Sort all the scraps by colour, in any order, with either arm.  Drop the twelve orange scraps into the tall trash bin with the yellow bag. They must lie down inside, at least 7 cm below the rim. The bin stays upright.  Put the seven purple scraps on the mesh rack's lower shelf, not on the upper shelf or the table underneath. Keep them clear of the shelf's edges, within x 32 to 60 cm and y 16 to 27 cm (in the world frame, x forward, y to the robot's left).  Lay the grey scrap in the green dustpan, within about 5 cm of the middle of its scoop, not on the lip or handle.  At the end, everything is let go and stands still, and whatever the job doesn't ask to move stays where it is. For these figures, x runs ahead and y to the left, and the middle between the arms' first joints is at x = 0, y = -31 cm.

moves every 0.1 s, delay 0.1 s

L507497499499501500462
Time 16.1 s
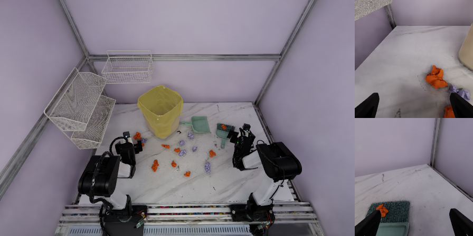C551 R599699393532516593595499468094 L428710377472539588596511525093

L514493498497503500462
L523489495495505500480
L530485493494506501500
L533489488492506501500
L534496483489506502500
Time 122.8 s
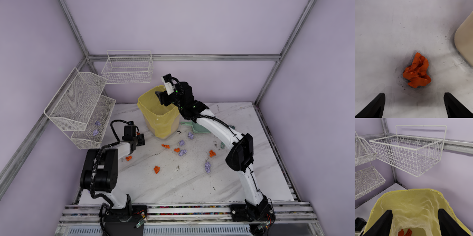C551 R480641414436520574575499566062 L436718386490577563599500515077

R500503499 L498502525506503500500
L498500521505502500500
L498498520505501500500
L498497518505501501500
L498498516505501501500
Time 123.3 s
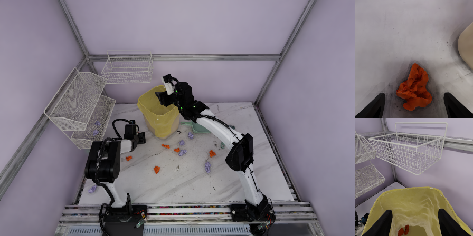C551 R480641414436521574575499566062 L436723392492576564599500513077

L497499515504501501500
L497499515504500500500
L497499515504500500500
L497497512504500500500
L498495510503500500500
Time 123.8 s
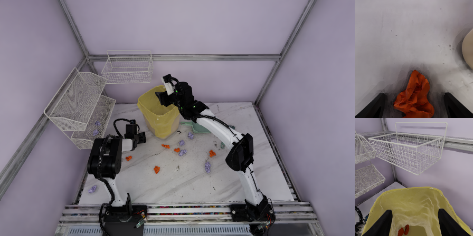C551 R480641414436521574575499566062 L435725394492576565599500512077

L498494509503500500500
L498494508503500500500
L498495507
L498496506
L498496506
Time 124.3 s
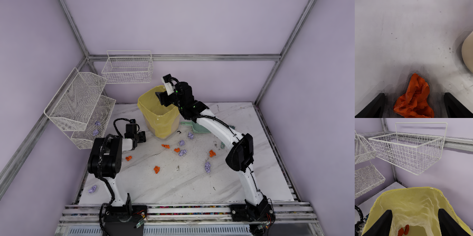C551 R480641414436521574575499566062 L435725396492575566599500513077

L499497504
L500498503
hold
hold
hold
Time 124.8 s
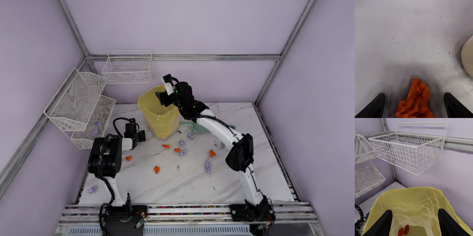C551 R480641414436521574575499566062 L435724397492574567599500513077

hold
R503496487498501499500 L500500500500501500460
R507492474496501497500 L500501500500501500460
R512491462493502495500 L500501499500500500460
R516484451492502495500 L499501499500500500469
R518477447493502496500 L499501498500500500478
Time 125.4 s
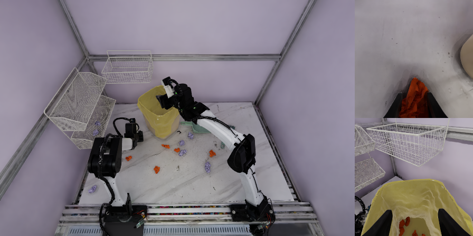C551 R481645409437529573575498566062 L435724397492573567599500512029

R520479448493503497500 L500501497500500500478
R520491451491504496500 L500487494500499499478
R519504453488504495500 L501473491501499499490
R516516454487505494500 L501460488502498498490
R515522454486505493500 L500450486504498498490
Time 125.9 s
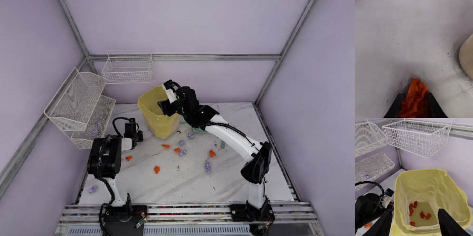C551 R485638391439537570576500566062 L435721397492573568599500512029

R512527458486505493500 L501451484504498498490
R509529461486506493500 L501456482502498498490
R508533466487506493500 L503460482500498497490
R506537468488506492500 L504459483500498497490
R506538469489506492500 L507455487501498498490
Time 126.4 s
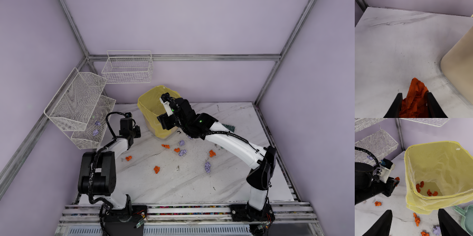C551 R485650376445554564577503563062 L434702393492568573599498513029

R506535471490506493500 L509453489502498498490
R505535471490505493500 L512453490502499499490
R504535472490505492500 L513455490501499499490
R503537472490505492500 L512455490501499500490
R502542472490504491500 L510455489
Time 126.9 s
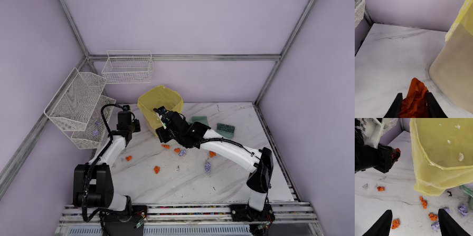C551 R483662365451565558579504561062 L438684393493564577599495513029

R502549472490504489500 L509455487500498502490
R502554473489504488500 L507454486500498502490
R502555473489504487500 L505455484500499503490
R502555473489503487500 L503454483499499504490
R503553472490503487500 L504454483499499505490
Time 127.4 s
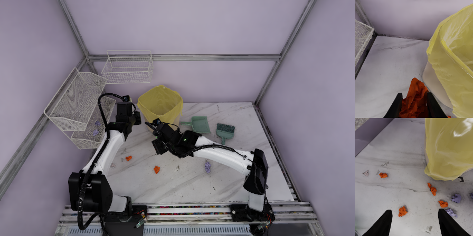C551 R479675355457575551580504560062 L441667393492561579599497512029

R504553472490503487500 L506454483499500505490
R506551473491503487500 L509457486499501505490
R507548475491503488500 L510460489498502505490
R508544479492503488500 L515465495498502504490
R509540481493502489500 L519473500497503504490
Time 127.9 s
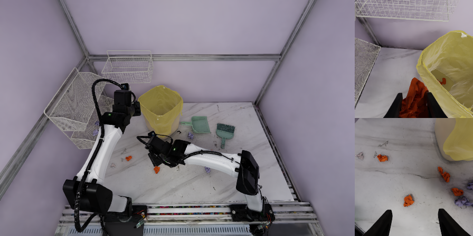C551 R476689345465583543580503560062 L445645392492557582599499510029

R509535482494502490500 L524482505496503504490
R509531483494501491500 L527485508497503503490
R509528484495501492500 L530490511497503502490
R510528485495501491500 L531495513497502502490
R510529484494501491500 L532503516496502501490
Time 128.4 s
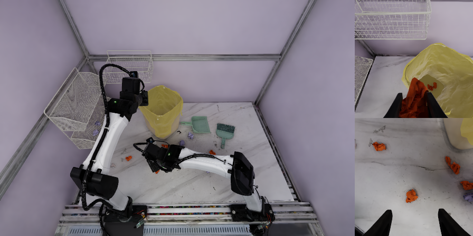C551 R475696341469586540580501560062 L456636398496556583600501503029

R510530484494501491500 L532508517496501501490
R510525486495501492500 L521509509496500500490
R510523487495500492500 L518509506497499500490
R510521487495500493500 L515506505497499500490
R510522487495500493500 L517503507
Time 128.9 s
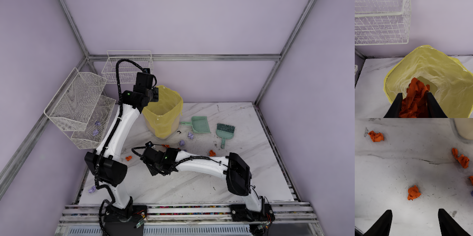C551 R475702338472589537580500559062 L467639406500559581600502499029

R510520487496500493500 L515505505
R510518489496500493500 L512507502498499500490
R511516491497501493500 L509505500
R512515492497501493500 L508501501499499500490
R512513493497501494500 L509501501
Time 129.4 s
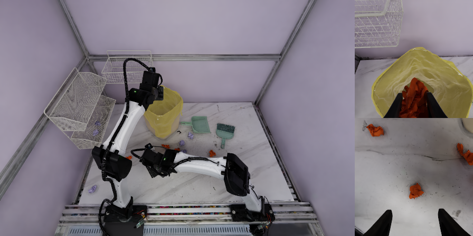C551 R474704337473590535580500560062 L472641410501560580600501498029

R511511493498501494500 L509502500499500500490
R510510494498500495500 L509504499
R508509495498500496500 L509503500
R507508497499500497500 L507501499
R504505499 L505501497
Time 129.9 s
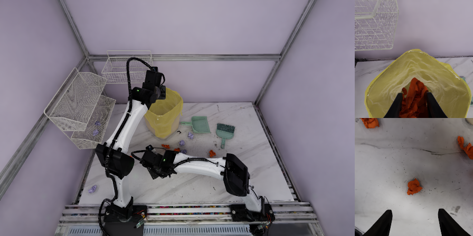C551 R476706335477591534580498559062 L475641413502559580600501497029

R502502500 L502501495
L502500495
L502500495
L502500495
L501501496
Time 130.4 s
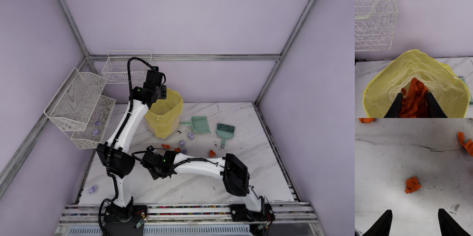C551 R477707335478592534580497559062 L476641412502560580600501497029

L500501497
L499501498
hold
hold
hold
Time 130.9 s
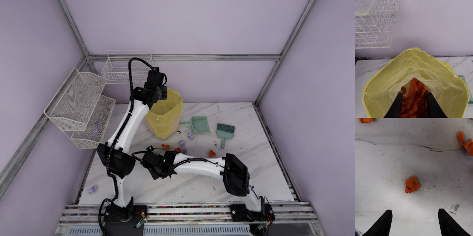C551 R477707335478592534580497559062 L476642412501560580600501498029

hold
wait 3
R497508505500492500500 L500500500499500500537
R495517510500484500500 L500500500499500500537
R492526511500483500500 L500499500499500500528
R490527514500487501500
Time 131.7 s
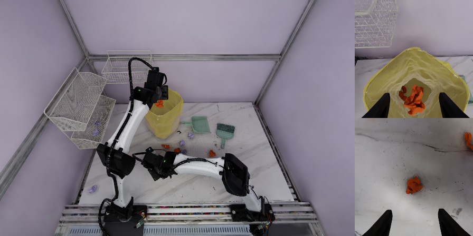C551 R477710335476592531576497565062 L476641411501561579600501498064

R488526513500491501500
R489520508500494501500 L501503502
R491516506500496501500 L500503501
R492512506501497501500
R493512507
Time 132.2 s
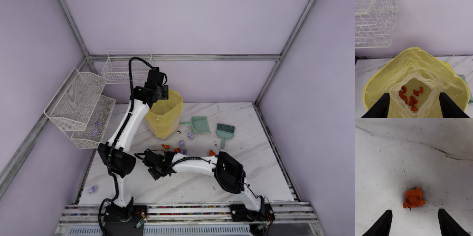C551 R474718338474592529570498572062 L476642412500561579600502498064

R495512507
R496512507
R496510508
R496510508
R496509507
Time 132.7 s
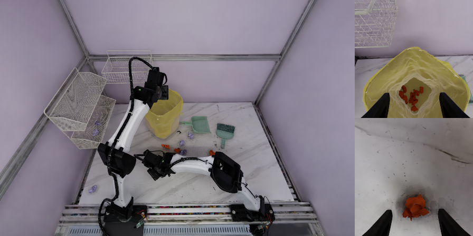C551 R473722339473592529569497572062 L476642412500561579600502498064

R496506506
R496502505
R497500504
R497500504
R497500504
R497500504
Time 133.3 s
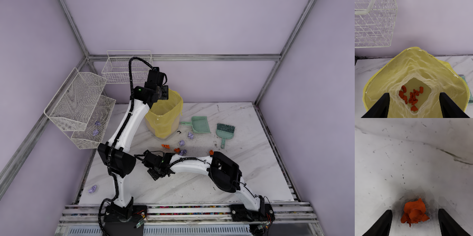C551 R473724340473592529569497573062 L476642412501561579600501498064

R497500503
R497498502
R497497501
R498497500
hold
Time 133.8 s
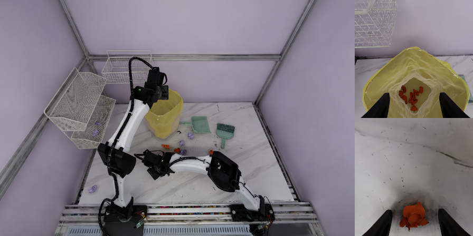C551 R472725341473592529569497573062 L476642412501561579600501498064

hold
hold
R500500500500500501460 L492495489498504501492
R500500500500500501460 L483491479495507503492
R501500500500500500464 L476489468492510505495
R502501499499500500484 L469485460491511506500
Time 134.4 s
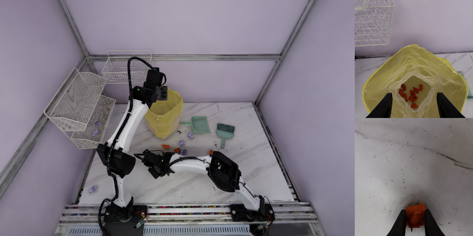C551 R471724341472591529569498573021 L475642409503564577600502494057

R503501498499500499489 L469485456490512507500
R503501498500500500489 L471490455489513507500
R506488505502500501489 L473501455487514508500
R508475511503500502490 L472510455485515509500
R511461516505501504490 L473519456484516510500
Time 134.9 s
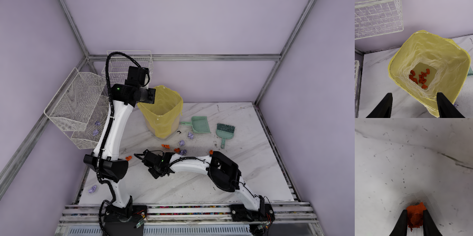C551 R472725341472592529568498573019 L463636396508572569598506483057

R512448519507501506490 L475526458483517511500
R513441518508500507490 L477534461483518511500
R514442517508499506490 L479540464483518510500
R516448516508499505490 L481544467484518509500
R518452516508500504490 L482543470486518508500
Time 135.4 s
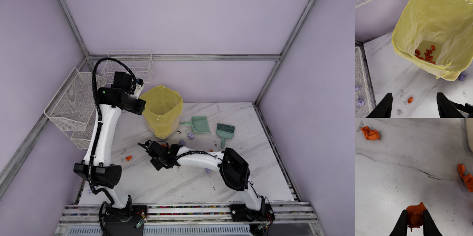C551 R474708349464587535569499573019 L452644383510584554593512465057

R519454516508500504490 L484541473488517508500
R518452516508500504490 L484540475489517507500
R518450516509500505490 L485540478490517506500
R518450516509501505490 L485540480492516506500
R517448515509501506490 L486540481492516505500
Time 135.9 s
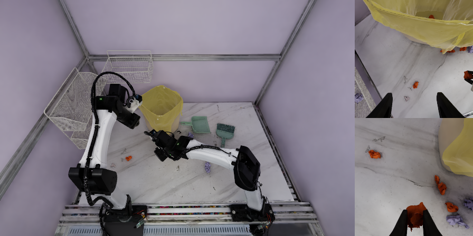C551 R478693356458581541569499573019 L445660373510592538585512448057

R518448515509501506490 L486540481492516505500
R518447515509501506490 L486540482492516505500
R517445515509500507490 L486541481492516505500
R516442514510500508490 L487542480491516504500
R516438513510500509490 L486541480491516504500
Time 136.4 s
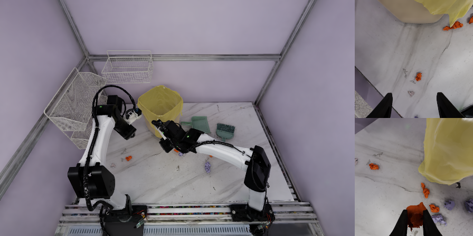C551 R484680362454575548570497571019 L439675367509596525575511434057

R515436512510499510490 L487541480491516504500
R514436512510499510490 L487541479491516504500
R513438513511499510490 L489538480491514503500
R512440513511500510490 L488535481492513503500
R510441515511500511490 L490531482492511503500
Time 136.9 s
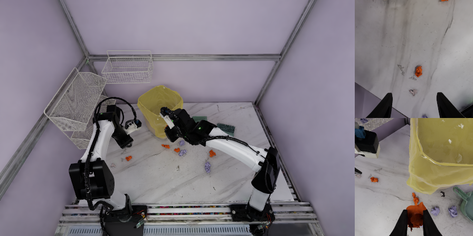C551 R489663369449566555571496570019 L434689362508598515563507422057

R508439519511500512490 L491530482492510503500
R506439523512500513490 L492527483492508503500
R503440526513500513490 L493526483491507502500
R497448530514500513490 L493525483491506502500
R492455534514500513490 L494525482491506501500
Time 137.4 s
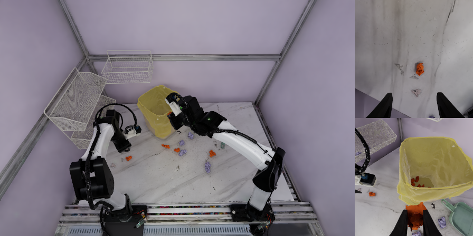C551 R493646379444554563573497568019 L431696360506599512555507417057

R486468540513500512490 L495525481490505501500
R483478543511500511490 L495524481490505501500
R481483544511500511490 L495525481490505501500
R480484543512500511490 L494527479489505501500
R480484540512500511490 L496524480490504501500
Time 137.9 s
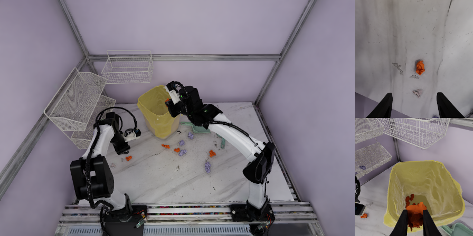C551 R489642394440542569575497566019 L429700358504599510550506414057

R482483536512500511490 L498520482490503500500
R486482528511500510490 L499516484491502500500
R489482523510499509490 L500514484492502499500
R490481520509499509490 L500514483492501499500
R491481518509499508490 L500513483492501499500
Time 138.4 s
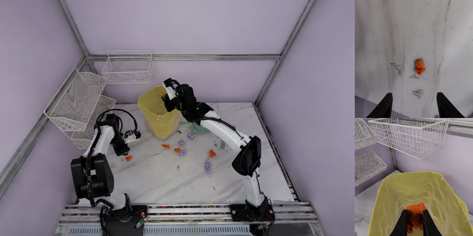C551 R483644406439533572575498566019 L428702358504600508548505412057

R492483515508500508490 L500511485492501499500
R493485512507500507490 L501507489494500499500
R493485511507500506490 L501504492496500500500
R494483509506500506490 L501501494
R496484510506500506490 L500500497
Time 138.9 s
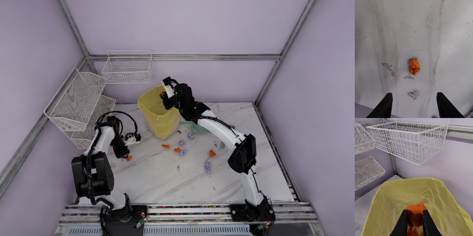C551 R481645411437528573575498566018 L428706355504600502547500412057

R496485510506500506490
R497486510506500506490
R497486507505500505490
R497485504505500505492
R497483503505500505500
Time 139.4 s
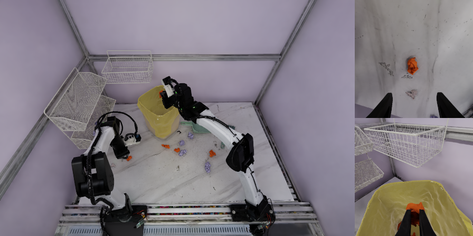C551 R480646414437527573576498565010 L428706354504600501547499412057

R497483502505500505500
R498484502505500505500
R498486502504500504500
R498490501502499503500
R499495500
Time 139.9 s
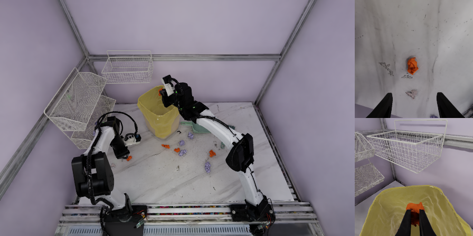C551 R480642414436522574576498565010 L428706354504600501547499412057

hold
R500504500
R501505500
R501505501
R501505501
R501505500
R500505500
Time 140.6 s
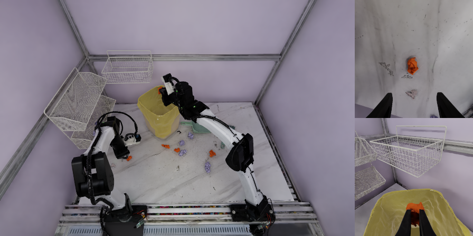C551 R480640414435519574575499566010 L428706354504600501547499412057

R500505500
R500504500
R500504499
R500504500
R500504500
R500504500
R500503500
R500503500
R500502500
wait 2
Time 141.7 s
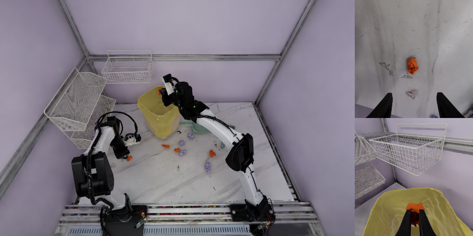C551 R480641414436521574575499566010 L428706354504600501547499412056

hold
hold
R500500500501500500540 L503513504
R500500500501500500540 L505525506500502500500
R500500500501501500530 L504527506
R500495500502501500507 L505531504
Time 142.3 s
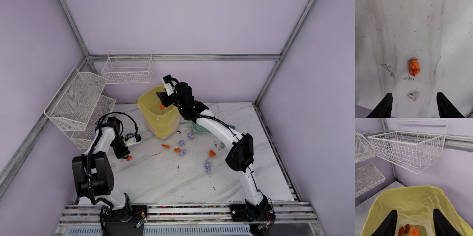C551 R480643414436522573575499566050 L428708355504600503548500412056

R500494500 L504530504
R499494499 L503530503
R499494499 L503527503
R500494499 L502521503
R500494500 L503518502
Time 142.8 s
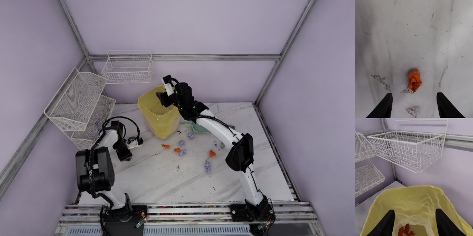C551 R480643414436522573575499566055 L429717356504600502547500412056

R501495500 L503517500
R501495500 L503518499
R501496500 L503519498
R500496500 L503519498
R500496500 L503518497
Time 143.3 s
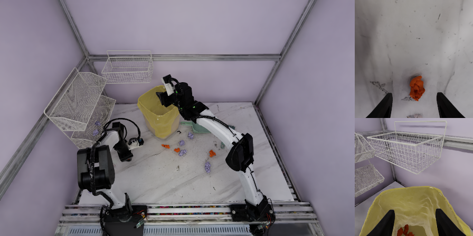C551 R480642415436521574576498565055 L429720357504600503547501412056

R500496500 L502515497
R500496500 L502511498
R500497499 L502510497
L502509497
L502509496
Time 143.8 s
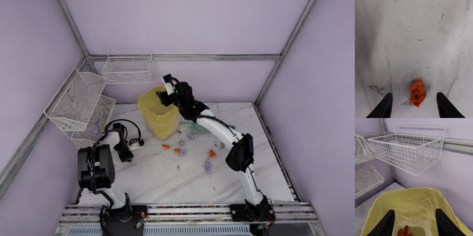C551 R480641415436520574576498565055 L429722357504600504547502412056

L502509496
L502508496
L502505497
L501502499
hold
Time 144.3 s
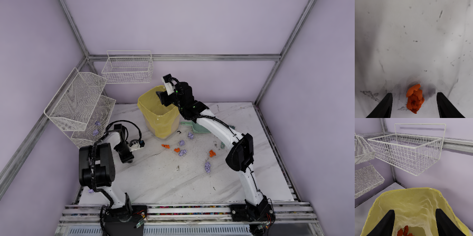C551 R480641415436520574576498565055 L430724356504600501546499411056

hold
hold
R511497492497500499514 L500501500500500500460
R521493483495501497514 L500501500500500500460
R531491474492501496507 L499501499500500500469
R538482468492501496500 L499501499500500500489
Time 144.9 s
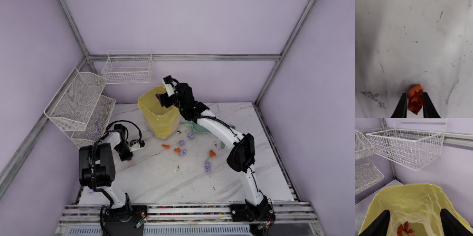C551 R482644413437525574576498565069 L430724356504600502546500411014

R542478467493502497500
R543485468492502497500 L498500499
R541503469489503495500 L501490502502498498500
R539517469487503494500 L505481505503497497500
R537525471486503494500 L508473508504496496500
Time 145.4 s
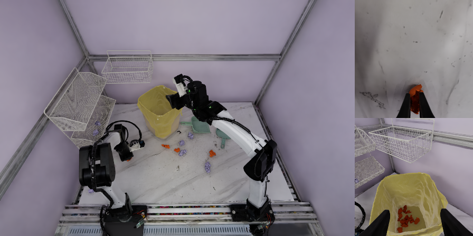C551 R496637402440533573577499563069 L430724356504600501547499412008

R536529473486503494500 L511460512507494494500
R535529475487503494500 L513450517510493493500
R534531476488503494500 L516445517511493492500
R532533476488503494500 L517445515510493491500
R531535476488503495500 L518446513509493491500
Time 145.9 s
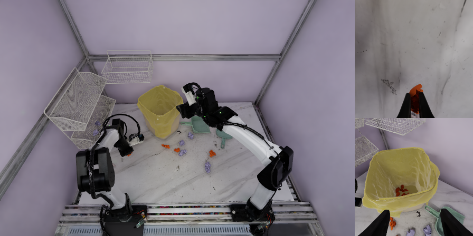C551 R509647393447548570580500561069 L432713361508599510553504415007

R530535476488504495500 L518447511509492490500
R530536476488504495500 L518446511509492490500
R530535477488504495500 L518445510510493490500
R531535477488504495500 L518444511510493490500
R531536477488504494500 L518444511511493490500
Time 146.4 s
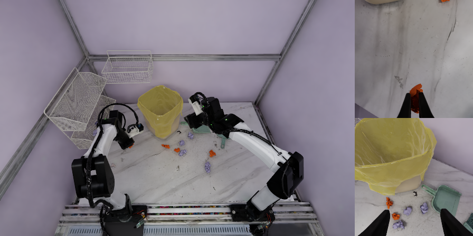C551 R520660386454560565582501557069 L436697365514597519561507421007

R531536476488504494500 L518443511511493490500
R530537475488504494500 L518443511511493490500
R531538475488504494500 L519442511511494490500
R531538475488504494500 L520443512512494489500
R531538475488504494500 L520443512512494489500
